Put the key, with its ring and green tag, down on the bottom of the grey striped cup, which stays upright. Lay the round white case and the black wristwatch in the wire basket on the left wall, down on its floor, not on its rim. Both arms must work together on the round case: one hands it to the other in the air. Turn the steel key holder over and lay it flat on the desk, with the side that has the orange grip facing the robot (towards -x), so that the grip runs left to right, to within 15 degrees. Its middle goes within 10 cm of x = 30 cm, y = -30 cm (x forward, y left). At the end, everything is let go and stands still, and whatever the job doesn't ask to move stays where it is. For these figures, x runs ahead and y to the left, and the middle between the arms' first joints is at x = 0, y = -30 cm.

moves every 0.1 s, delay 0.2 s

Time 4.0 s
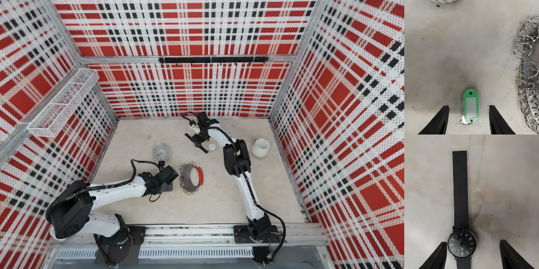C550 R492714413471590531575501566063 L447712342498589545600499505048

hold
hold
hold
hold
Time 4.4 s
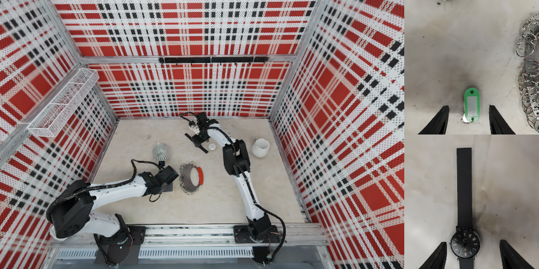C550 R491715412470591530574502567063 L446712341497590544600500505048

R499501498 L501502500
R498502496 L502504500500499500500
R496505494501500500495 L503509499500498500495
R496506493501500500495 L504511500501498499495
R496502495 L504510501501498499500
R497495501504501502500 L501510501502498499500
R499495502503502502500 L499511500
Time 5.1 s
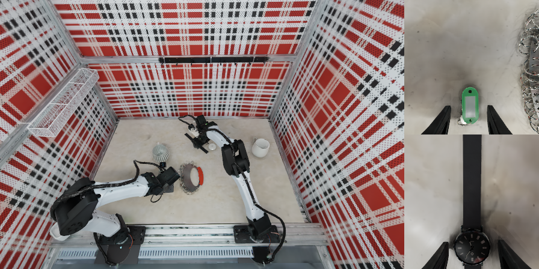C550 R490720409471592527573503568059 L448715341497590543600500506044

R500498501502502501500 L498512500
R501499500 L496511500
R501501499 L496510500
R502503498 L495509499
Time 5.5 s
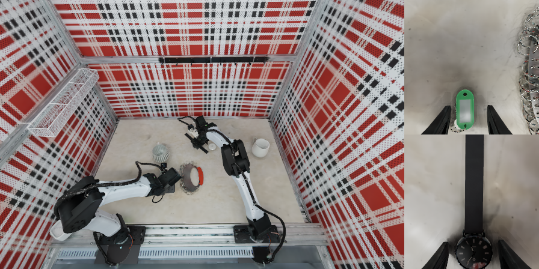C550 R489720410470591529573502568059 L449717341497590544600500507044

R502503497 L495508499
R503502496 L495506499
R503503496 L495505499
R504503495 L495504499
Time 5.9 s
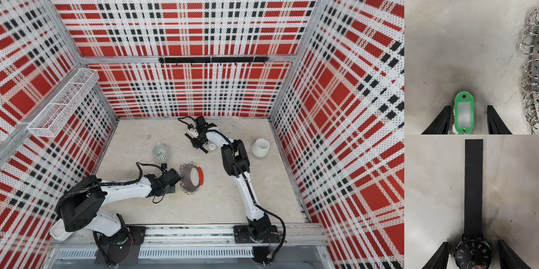C550 R489720411469590531573502568059 L449718341498590544600499507044

R504502495 L495505499
R504502495 L495504499
R504503496 L496502500
R503503496 L497502500
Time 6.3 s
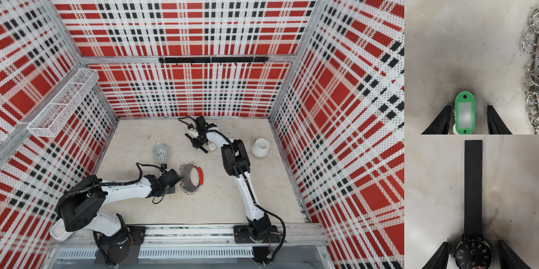C550 R489720411469590531573502568059 L448719341497590544600499508044

R503502496 L497502499
R503502497 L498502498
R502502497 L498502498
R502502497 L498502498
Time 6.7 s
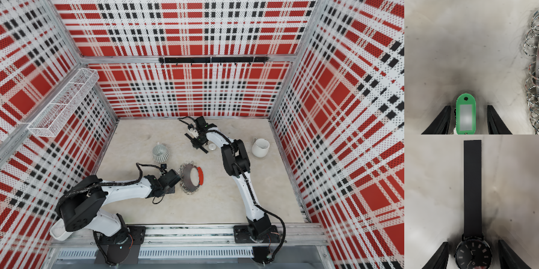C550 R489720411469590532574502567059 L448719342497589546600499508044

R502502497 L498501498
R502501497 L498501498
R502502497 L498502498
R501501498 L498501498
L499501498
L499501498
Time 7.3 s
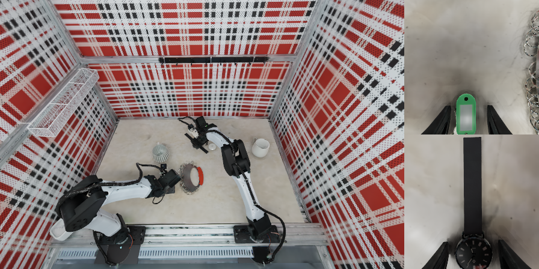C550 R489720410470590531574502567059 L448719342497589546600499508044

L499501498
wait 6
R500501500500500500494 L499501499499500500494
R500501500500500500494 L499501499499500500494
R500501501500500500489 L500501499499500500489
R500501501501500500489 L500501499499500500489
R499501502501500501489 L501501499499500500489
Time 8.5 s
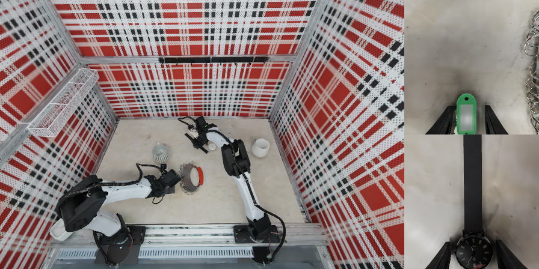C550 R490720410470590530574502567050 L448719342497589546600500508034

R499501502501499501489 L501501499499501500489
R499501502501499501489 L501501499499501500489
R499501503501500501489 L501501499499501500489
R499496503501500501494 L501497499499501500489
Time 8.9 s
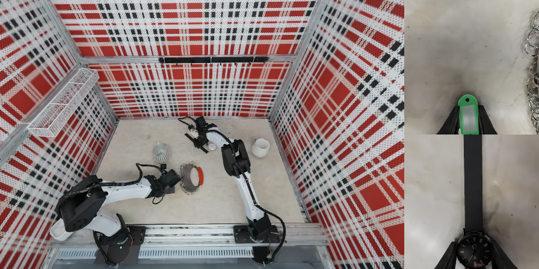C550 R490720410471591530574502567040 L448719342497589545600500508022

R499491503501500501494 L501494499499501500494
R499476502500501502494 L500485500499501500494
R499461502500503504504 L500476501499500500494
R498442505500508508500 L501467507499501499504
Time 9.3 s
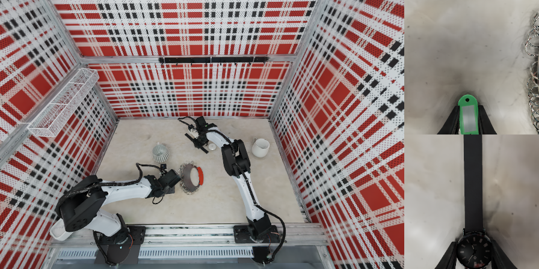C550 R491720408472592527574503567040 L447719341496590544600500508022

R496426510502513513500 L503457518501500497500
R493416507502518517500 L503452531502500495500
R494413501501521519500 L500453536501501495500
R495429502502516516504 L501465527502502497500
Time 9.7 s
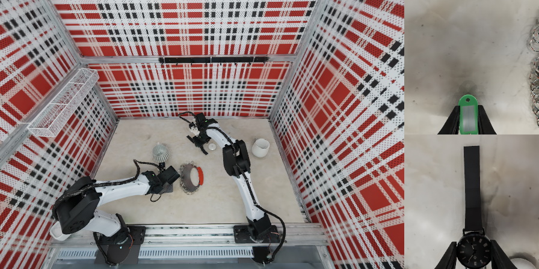C550 R491708404472593522581511557034 L445711343494592538599502510021

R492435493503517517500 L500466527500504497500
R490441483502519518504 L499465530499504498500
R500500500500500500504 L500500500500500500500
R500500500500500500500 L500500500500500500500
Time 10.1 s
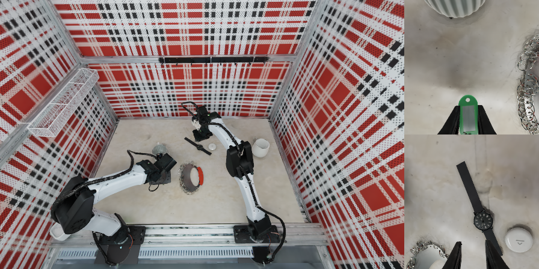C550 R493697398469593520588520542028 L443704348495594533599502510021

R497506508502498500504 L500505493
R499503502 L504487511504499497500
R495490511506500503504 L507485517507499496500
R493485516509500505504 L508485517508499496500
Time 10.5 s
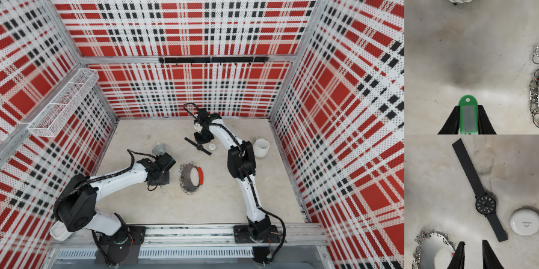C550 R494700394473595514589520541020 L441708344492596527599506509021

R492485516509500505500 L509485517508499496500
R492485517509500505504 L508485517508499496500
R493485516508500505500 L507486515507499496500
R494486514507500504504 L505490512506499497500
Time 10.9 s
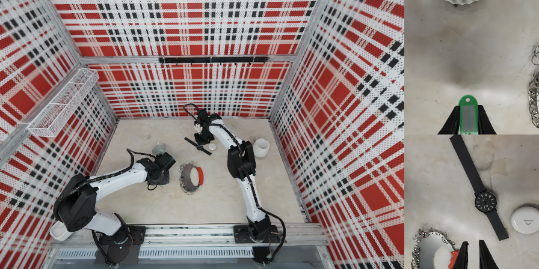C550 R494700394472595514589520541012 L442707345493596528599505509021

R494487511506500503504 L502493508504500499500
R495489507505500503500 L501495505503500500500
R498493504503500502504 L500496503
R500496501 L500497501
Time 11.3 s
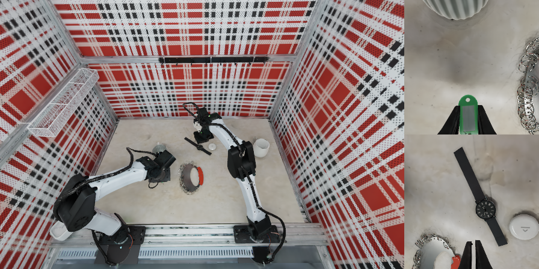C550 R492698398470593520588520542004 L443705348495594532599502510021

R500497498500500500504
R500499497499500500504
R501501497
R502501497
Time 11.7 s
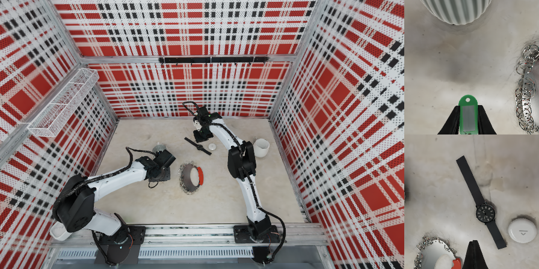C550 R492697399469593521588520543000 L443704349495594533599502510021

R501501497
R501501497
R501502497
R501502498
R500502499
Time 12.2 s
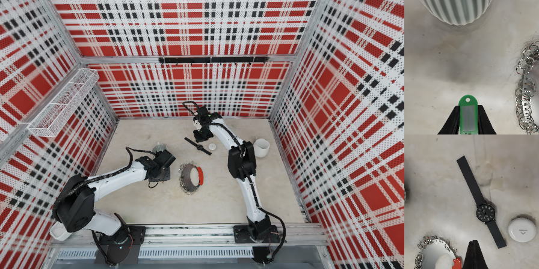C550 R492697398469593521588520542000 L443704349495594533599502510021

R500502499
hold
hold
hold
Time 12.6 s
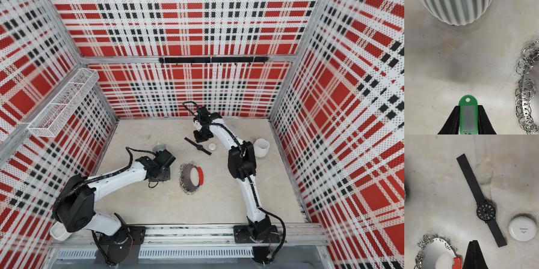C550 R492697398469593520588520542000 L443704349495594533599502510021

R500503501500498499514 L498496503
R500504501501497499512 L497491507498500499500
R500508503502494498520 L496480516497500499500
R500512505503491497512 L493474522495501499500
R500511506503491497506 L494480517494502500500
R499515508503490497512 L494484514491503501500
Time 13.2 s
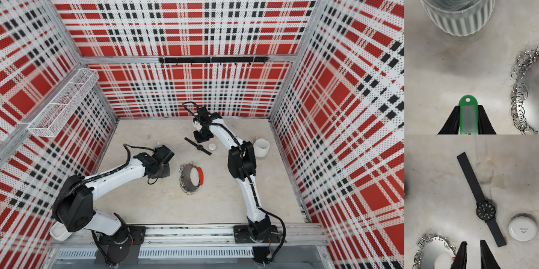C550 R492697398469593520587519545023 L442696355496593535599500513021

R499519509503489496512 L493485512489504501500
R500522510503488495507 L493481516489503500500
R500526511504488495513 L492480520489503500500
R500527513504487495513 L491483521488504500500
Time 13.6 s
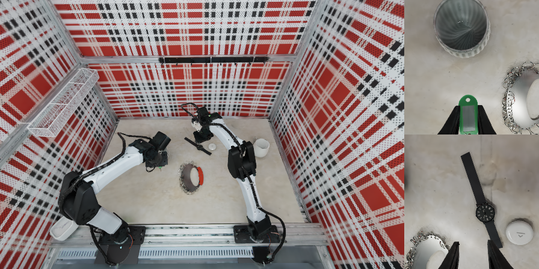C550 R492698398469593520583516554035 L441687363497594533599499513021

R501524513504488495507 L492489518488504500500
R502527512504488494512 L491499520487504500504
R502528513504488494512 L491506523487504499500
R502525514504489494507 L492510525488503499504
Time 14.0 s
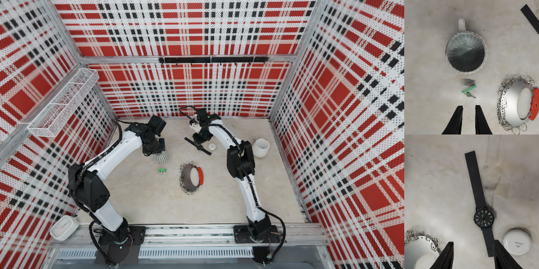C550 R492702399470594519576512564053 L438678373497596528599499513014

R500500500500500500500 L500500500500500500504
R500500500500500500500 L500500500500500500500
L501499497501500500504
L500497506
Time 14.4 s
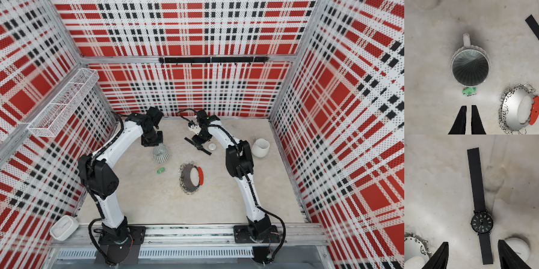C550 R492704400471594518573509568059 L435678378496597524599501512006

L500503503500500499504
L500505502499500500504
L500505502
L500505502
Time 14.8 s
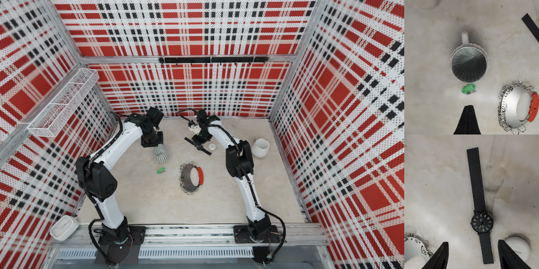C550 R492704400471594519573509568059 L436677379497597526599500512000

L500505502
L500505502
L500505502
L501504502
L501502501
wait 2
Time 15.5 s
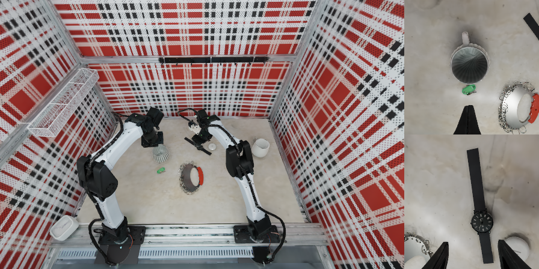C550 R492704400470594519573509568059 L436678379497597525599500512000

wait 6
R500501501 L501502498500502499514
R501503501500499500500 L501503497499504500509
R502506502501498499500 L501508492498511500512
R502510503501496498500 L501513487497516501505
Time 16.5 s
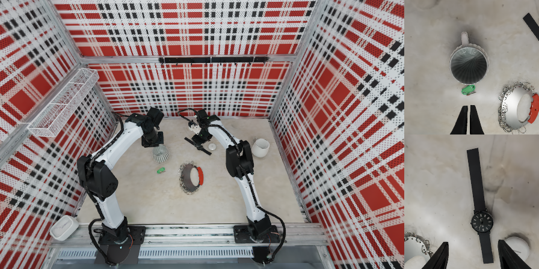C550 R492704400470594519573509568059 L436678380498597525599499511011

R503513506502495498500 L501517482497522502512
R504514508503494498500 L502513482498526501508
R505519509503494497500 L503510483500528500505
R505522509502494497500 L504510485500529500500
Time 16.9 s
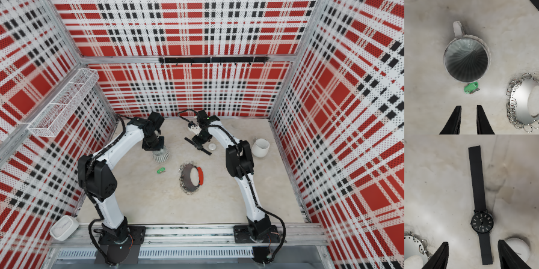C550 R493705400470594519570508571059 L436685375499598519600502494023

R504523509502494497500 L504514487499530500500
R504527509501494496500 L504516489499530500500
R505531507500494496500 L503518490499530500500
R505535506500495495500 L503518490499530500500
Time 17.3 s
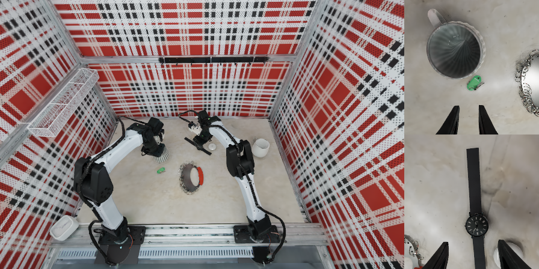C550 R494707402470593521566504575059 L437692371503599515593502464024

R505535505499496495500 L504517490499530499500
R504534505499497496500 L504517491499530499500
R504532504498498496500 L504518490499531499500
R504532503498499497500 L504520490498531500500
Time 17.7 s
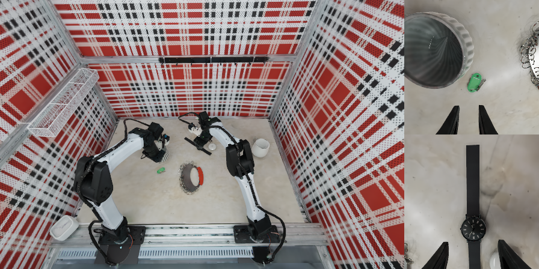C550 R494710403470593521563503578059 L437698369505599511582502442024

R504531503498500497500 L503521490497529500500
R504531502498500497500 L503521490497526500500
R503528502498500497500 L503521490496522500500
R503528502498500497500 L502520489496519500500
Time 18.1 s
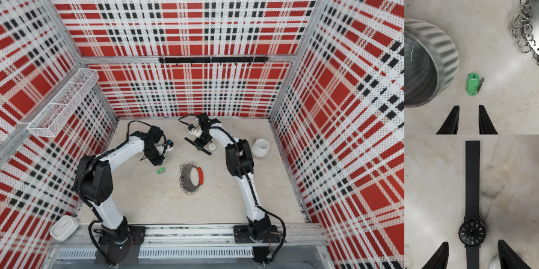C550 R494713403470593521562502578059 L438703368507599508563502423024

R504527502498500497500 L502516491496516500500
R504527501497500497500 L502515491496514499500
R504527501497500497500 L502515491496513499500
R504526501497500497500 L501513490496510499500
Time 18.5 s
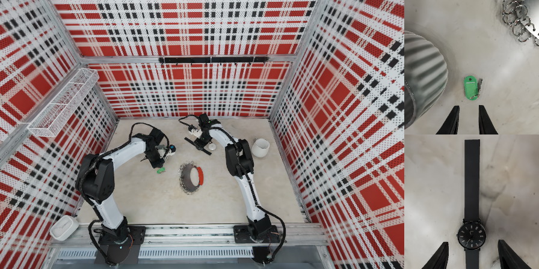C550 R494714403470593521562502578059 L439707367507600505550501413024

R504526501497500497500 L501513489496509500500
R504526501497500497500 L501512490496509500500
R504526500497500497500 L501510490496507500500
R504526500497500497500 L501509490496505499500
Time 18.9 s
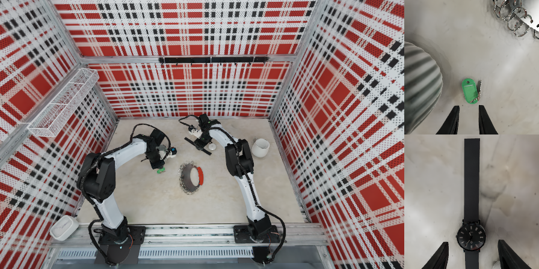C550 R494714404470593521562502578059 L439709366507600504542500409024

R504526500497500497500 L501507490496503499500
R504522500497500497500 L501507490496502499500
R503513500 L501506491496501499500
R501503501 L501506491496501499500
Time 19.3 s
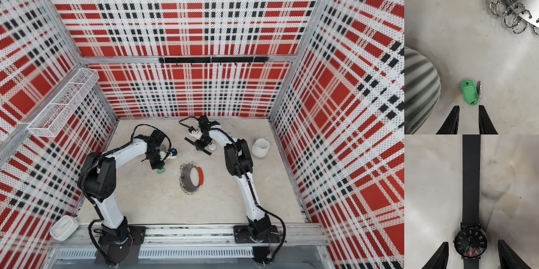C550 R495720403472594519562503578059 L439710366507600503539500408024

R501503500 L501505492497501499500
R501502500 L500504494
R501502500 L500502496
R500502500
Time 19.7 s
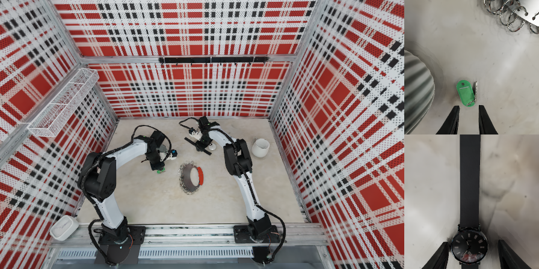C550 R495720404472594519562502579059 L439711364508600500538497408024

R500502500
R501502499
R501502498
R501502498
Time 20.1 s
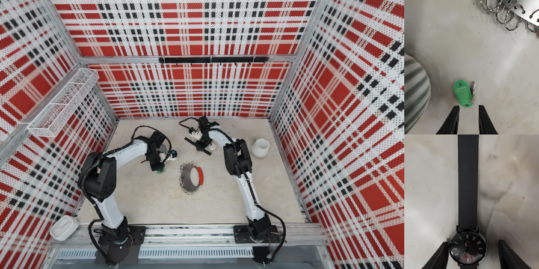C550 R495720404472594520562502579059 L439711364508600500538497408024

R501502498
R501502498
R501502498
R500502498
R500502499
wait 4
R500501499 L501501500500500501500
R499501498 L502502499500501502500
R499500497501500499500 L503505498499502504500
R498500496 L504508497498502506500
R498501495501500498500 L504511497498502506500
R498501494 L503512498498502506500
R500501495501501498500 L501509500499501505500
R499501494502501498500 L500509502500500504500
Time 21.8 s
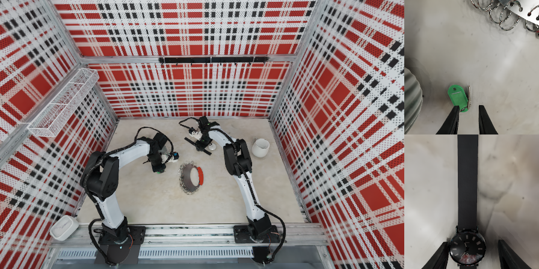C550 R495720404472594520562502579059 L441714362505600498535496406024

R499501494502500497500 L500509503
R499501495502500497500 L500509503
R499502495501500496500 L500509502
R499502495501500496500 L500508501
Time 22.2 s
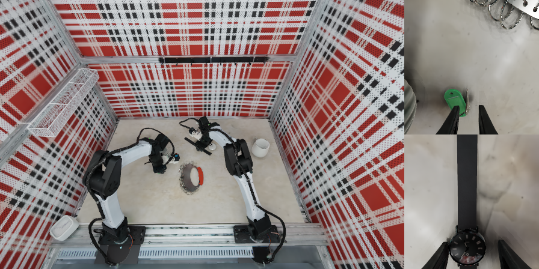C550 R495720404472594521562501578059 L441716363503600497534496406024

R499502495501500496500 L500507501
R499502495501500496500 L500505501
R499502495501500496500 L500505501
R499502495501500496500 L500504500
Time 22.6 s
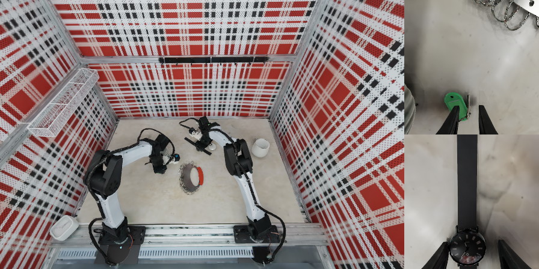C550 R495720404472594521562501578059 L441717363503600498534497406024

R499502495501500496500 L500504500
R499502495501500496500 L499504500
R499502495501500496500 L499502500
R499502495501500496500
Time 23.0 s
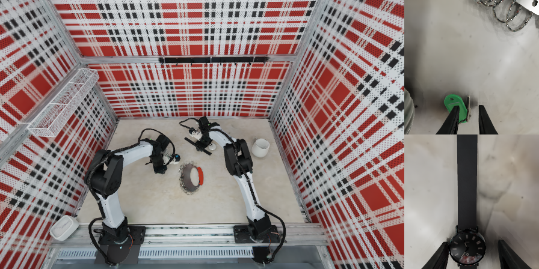C550 R495720404472594521562501578059 L441718363502600497535497406024

R499502495501500496500
R499502495501500496500
R499502495501500497494 L500500499500500500494
R499502495500500497494 L499500499500500500494
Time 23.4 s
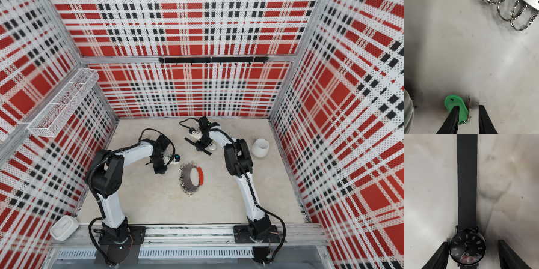C550 R495720404472594521562501578059 L441718363501600498535497406024

R499502495500500497488 L499500499500500500488
R501502496501500497488 L499500500500500499490
R501501497501501497488 L500499501501500499493
R502501498501501497488
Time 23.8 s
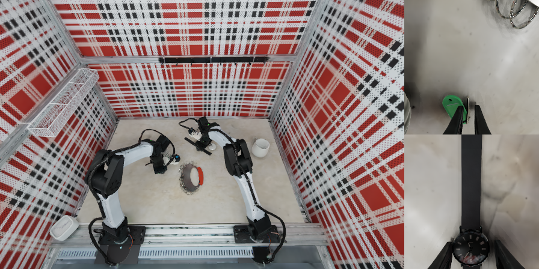C550 R494720404472594520562502579045 L440718362501600497535497406009

R503501498501501497488
R503501498501501497488 L500498501
R503501498501501497494 L499498501
R502501498501501497494
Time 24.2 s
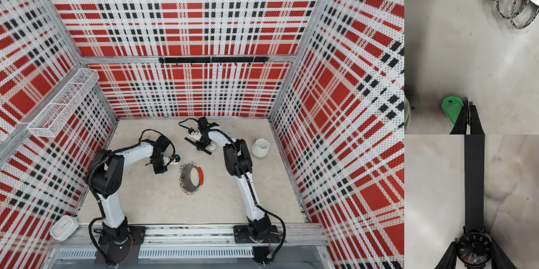C550 R494720404472594520562502579040 L440719362501600497535497406005

R502502498501501497494 L500498500500500500495
R503502498501501497504 L501498500500501500495
R503501498501501497500
R503502498501501497500
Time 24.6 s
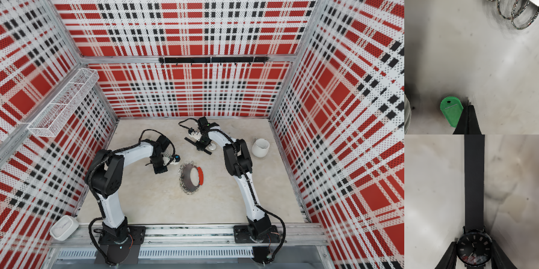C550 R494720404472594520562502579040 L440719363501600498535498406001

R503502498501501497500
R503502498501501497500 L500498500500500500504
R503501498501500497500
R503501498501501497500
R503502498501501497500
R503502498501500497500
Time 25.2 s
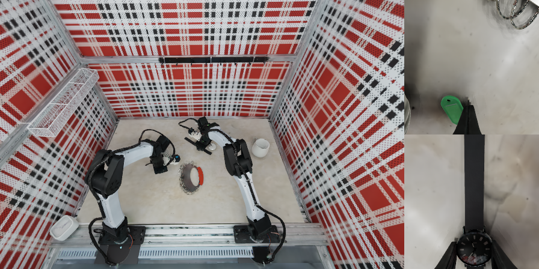C550 R494720404472594520562502579040 L440719362501600497535497406001

R503502498501500497500 L501498501
R503501498501500497500 L501498501
R503502498501501497500 L501498502
R503501498501501497500 L500498502
R503502498501501497500 L501498502
R503501498501500497500 L501498502
R503502498501500497500 L501499502
R503501498501500497500
R503502498501501497500
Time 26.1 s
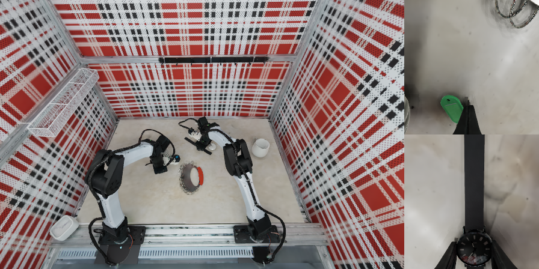C550 R494720404472594520562502579040 L440718362501600497535497406001

R503502498501501497500
R503501498501501497500
R503496498501500497500 L500498500
R503491498501500497500 L500496500
R503477497500503498500 L500491500
R503463498500505499500 L500487500
R502449498498511501500 L500484499
R499437501498515505500 L499482498
